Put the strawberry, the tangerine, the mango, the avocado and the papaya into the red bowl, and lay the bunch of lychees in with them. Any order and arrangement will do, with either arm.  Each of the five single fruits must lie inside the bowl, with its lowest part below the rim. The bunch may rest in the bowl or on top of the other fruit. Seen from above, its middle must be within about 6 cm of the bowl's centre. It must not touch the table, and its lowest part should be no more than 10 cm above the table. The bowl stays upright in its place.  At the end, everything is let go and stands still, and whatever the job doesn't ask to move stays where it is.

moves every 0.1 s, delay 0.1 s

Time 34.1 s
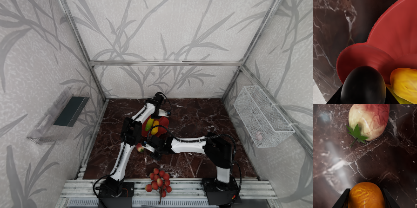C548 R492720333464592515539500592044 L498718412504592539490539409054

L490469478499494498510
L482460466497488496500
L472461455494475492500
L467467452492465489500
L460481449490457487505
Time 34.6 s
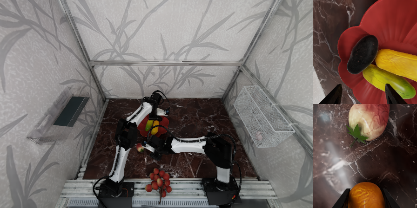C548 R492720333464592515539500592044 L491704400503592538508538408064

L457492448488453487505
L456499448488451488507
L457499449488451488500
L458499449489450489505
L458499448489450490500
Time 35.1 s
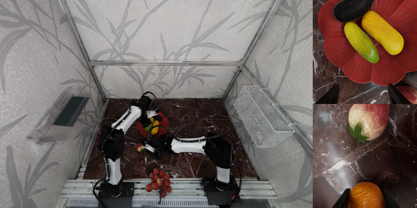C548 R492720333464592515539500592044 L474700382498596528557524421072

R506486499 L458499447489450491505
R511472498 L458500446489450492500
R521450512500502500500 L457501446489450493505
R528429527500504501500 L457502445488450494500
R532428552501506501500 L460503448489457496500
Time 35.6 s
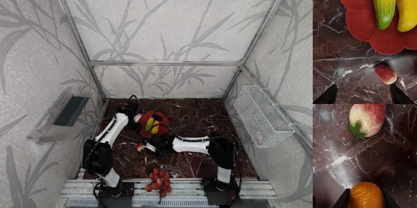C548 R495713334465592515540501592044 L456697362496598518594510468079

R535440565500506499500 L464503451490464497500
R536465570498505496500 L478505465491477498500
R534481570496503494500 L489506478492487499500
R526510568494502493500 L498508489493494500500
R521529566493501494500 L499510492494497501500
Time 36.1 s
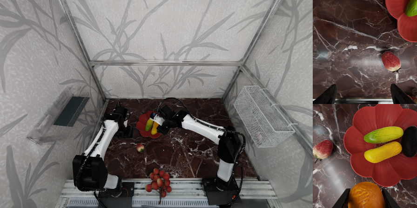C548 R504689367462589525552499585044 L445695349495599512600505502080

R511555547494501495500 L499509493494498501500
R502570531495500496500 L499509493494499501500
R495564513497499498500 L499508494495499501500
R489553505 L499508495496500501500
R492530502 L499505497497500501500
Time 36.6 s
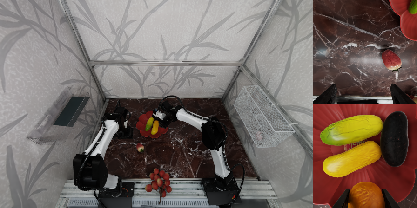C548 R508712385469593520555501583044 L445697347495600508600505505080

R494515500 L499502499
R496510497
R499512494
R501513492497499499500
R501513491496499499500
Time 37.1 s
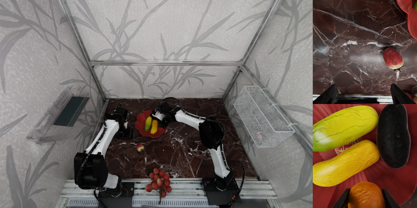C548 R506713388466591524555499584044 L445698347495600506600505504080

R502512491496499499500
R500508493497499499500
R500506495
R500504497
R501502498
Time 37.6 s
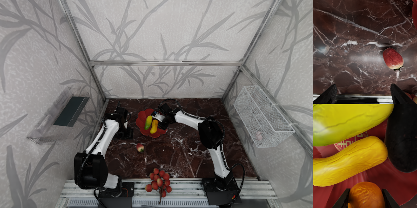C548 R506716386466592521554501584044 L445698347495600506600505504080

hold
hold
hold
hold
hold
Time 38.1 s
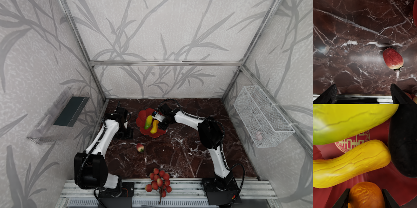C548 R506716386466592520554501584044 L445698347495600506600505504080

hold
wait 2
R503490498500501500515
R504480497500501500515
R506461486500499500510
R507440476501497501500
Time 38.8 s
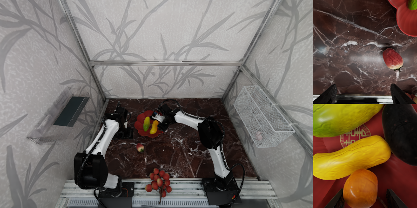C548 R508717384469593517554503584058 L445698347495600506600505504080

R505431454502493504500
R503429437503491506500
R502448421502489506500 L513506498499492500500
R499466418500488505500 L526513496498484499500
R498480418500489505500 L543522492497472499500
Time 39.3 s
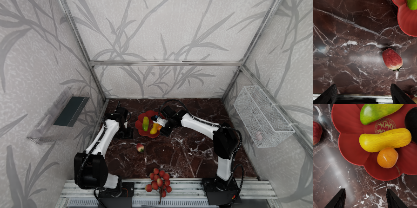C548 R510700362465593513544504590058 L447698347495600506600505507080

R497484421500491506500 L552532489495461499500
R496482423501492508500 L549535488495460500500
R492478426502493510500 L542533490496463501500
R490478428502494511500 L522522495499473501500
R491480428502495511500 L507514497500481502500
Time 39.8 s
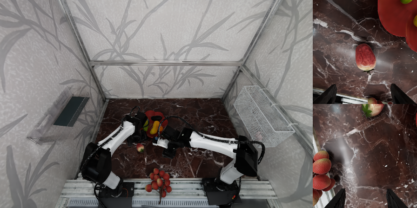C548 R511699325464593502525508596058 L468706342495600500593504537080

R492482429502496510500 L496510498499488502500
R492482431502497511500 L494509497499493503500
R491483442502500510500 L494509496498496503500
R491483453502502510500 L493509495498497503500
R490484478502506509500 L494508495498498503500
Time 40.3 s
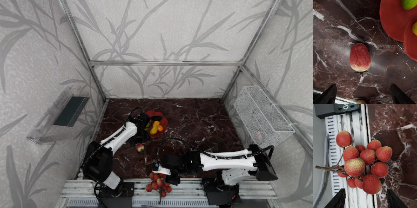C548 R511698292460592494509510599058 L470708343496600501587504548080

R490484495502507509500 L496506497
R490484507501508508500 L498503499
R490484509502506508500
R491484507502505508500
R491484507502504508500
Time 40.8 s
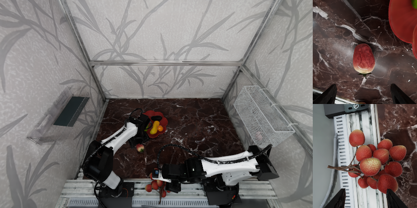C548 R510697287459591496511510599058 L469709342493600499587506550080

R491486506501504508500
R493490504501502505500
R496495503500502503500
R498498502
hold
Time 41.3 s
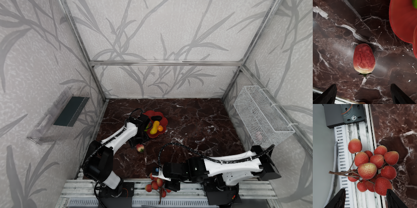C548 R508694288453588498513509599058 L468709342493600499587506550080

hold
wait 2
L500512501500497499500
L499525503500493499500
L498541504500490499500
L499550508500489499500
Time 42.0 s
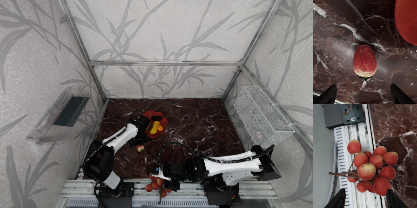C548 R508694288453588498514509599058 L468716341492600497585508553080

L501544510502492498495
L504533512504495498495
L505516513505497497493
L505506512505498497493
L503501508503498498493
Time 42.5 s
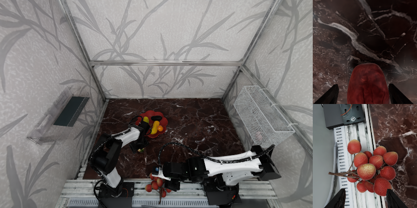C548 R508694288453588498514509599058 L468729342493600498582507557071

L501501504501498499493
L500501502500498499493
L500501501500498500493
L500500501500499500493
L500500500500500500493
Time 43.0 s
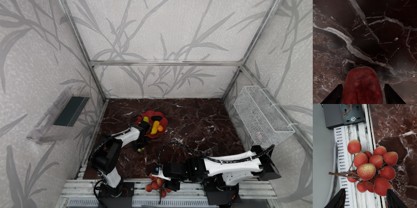C548 R508694288453588498514509599058 L468729343494600499581506559059

L500494500500500500493
L500488500500500500493
L500488500500500500493
L501488501500500499493
L502489504502500499493
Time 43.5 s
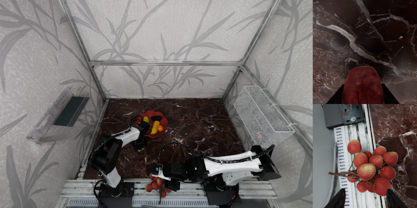C548 R508694288453588498514509599058 L467729342493600497581508559050

L503489505502500499495
L503489505502500499495
L503489505502500499506
L503491504
L501494502
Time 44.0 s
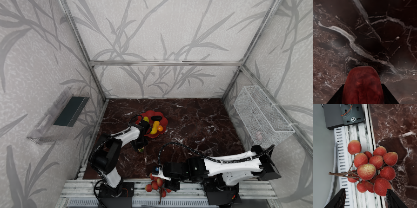C548 R508694288453588498514509599058 L468727343493600498580507559049

L501496501
hold
hold
hold
hold
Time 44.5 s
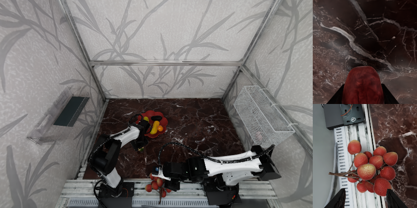C548 R508694288453588498514509599058 L468726343493600498580507559049

hold
R496511500 L501485500501501499500
R492522501 L502469500
R486536501 L506450509500517499500
R483552500 L510440516499533500500
R485551499501499497495 L515449529497547501500
R486540499501499499495 L517463536494554503500
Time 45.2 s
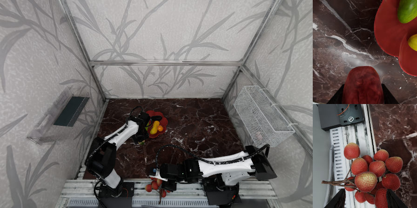C548 R504704289454589498514509599057 L472705352497600507591500542049

R490522499500499502493 L519490543491557505500
R495514499500499502493 L520506549491559506500
R500512499500499500493 L516531541493555505500
R503513499500499498493 L514549534495550503500
R504514499501499497493 L507557517495535502500
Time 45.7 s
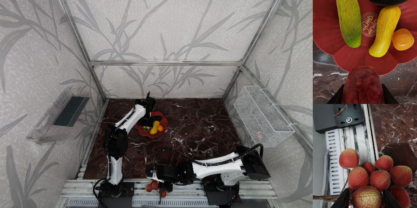C548 R500706289451587498514510599045 L480705372495600504598506479049

R505514499501499497493 L505554512498522500500
R505513499501499497493 L503538507500512499500
R504510499500499497493 L502525505500507498500
R505502499500499497493 L503516505500504498500
R505495499500500497493 L502515503499503499500
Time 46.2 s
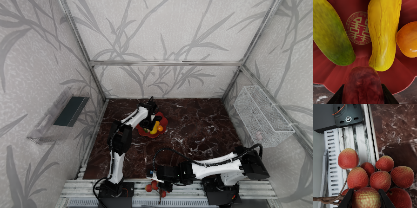C548 R500708289451587498514509599033 L481714375495600505593507463049

R505495499500500497493 L500515501498502499500
R505495500500500497493 L500515500498502499500
R505495500500500497495 L500515499497502500500
R505495500500500497495 L500511499
R505495500500500497506 L500506499
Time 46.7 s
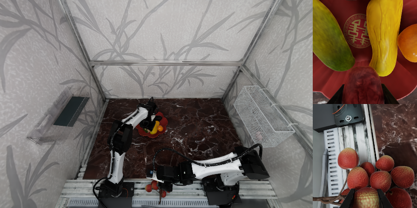C548 R501708289451587498514509599031 L481717376495600504592506461049

R504495500
R504496500 L500498500
R503497500 L500498500
R501497500 L500498499
R500497500 L500498499
